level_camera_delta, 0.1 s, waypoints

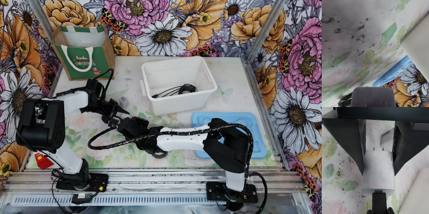R -107 746 411, -34 58 75, 38 -64 67, 12. L -147 767 455, 77 64 5, 44 -57 69, 34. Camera 844, 2 83 55, 100 -2 0

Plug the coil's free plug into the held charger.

R493481501512506496488 L513482492512509483466
